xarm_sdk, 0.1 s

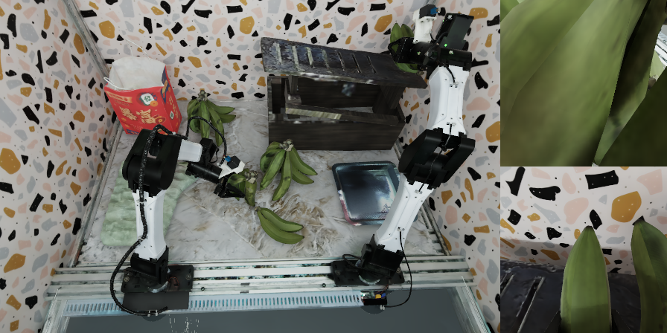R 582 -429 366, 91 18 -38, 13 -98 -16, 35. L 275 51 51, -31 -89 -33, -95 28 15, 61. Camera -179 46 851, 56 -2 -83, -3 -100 0
right.set_servo_cartesian([582.3, -429.4, 366.4, -156.5, -65.9, -14.0])
right.set_gripper_position(319)
left.set_servo_cartesian([275.1, 50.6, 50.7, 156.2, -68.6, -83.9])
left.set_gripper_position(551)

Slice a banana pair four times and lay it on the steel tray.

right.set_servo_cartesian([581.6, -427.7, 367.5, -158.1, -66.2, -12.6])
right.set_gripper_position(255)
left.set_servo_cartesian([275.4, 50.5, 50.6, 156.4, -68.6, -84.0])
left.set_gripper_position(499)
